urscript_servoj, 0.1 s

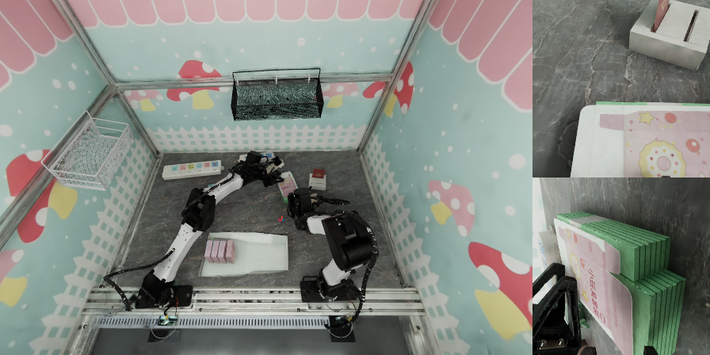R joints 16 90 29 26 2 93, 380 -204 54, 80 18 -57, -56 -11 -82, 25. L joints -35 158 134 -13 37 23, 509 -159 44, 21 -84 -49, -97 -24 1, 34. Camera -152 -93 922, 60 0 -80, -3 -100 -2
servoj([0.2772, 1.5785, 0.5139, 0.4555, 0.0391, 1.6288]) # right
rq_move(185) # right
servoj([-0.6040, 2.7593, 2.3447, -0.2332, 0.6413, 0.4086]) # left
rq_move(162) # left

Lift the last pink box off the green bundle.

servoj([0.2789, 1.6149, 0.4900, 0.4887, 0.0419, 1.6134]) # right
rq_move(184) # right
servoj([-0.6053, 2.7651, 2.3563, -0.2586, 0.6324, 0.4083]) # left
rq_move(161) # left
